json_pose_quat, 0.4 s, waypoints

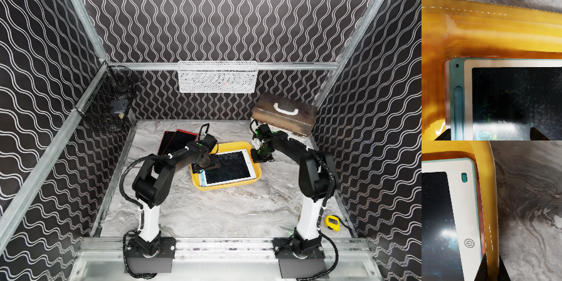R 399 -179 57, 15 14 -98, 15 -98 -12, 8. L 365 76 48, 23 -16 -96, 18 -96 20, 92. Camera -119 58 882, 62 0 -78, 1 -100 0
{"right": {"position": [0.399, -0.179, 0.057], "rotation": [0.065, -0.992, -0.073, -0.079], "gripper": 0.008}, "left": {"position": [0.365, 0.076, 0.048], "rotation": [0.091, 0.985, 0.102, 0.107], "gripper": 0.092}}

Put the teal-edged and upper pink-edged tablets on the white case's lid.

{"right": {"position": [0.400, -0.173, 0.053], "rotation": [0.102, -0.989, -0.070, -0.082], "gripper": 0.000}, "left": {"position": [0.362, 0.064, 0.037], "rotation": [0.107, 0.985, 0.103, 0.092], "gripper": 0.094}}
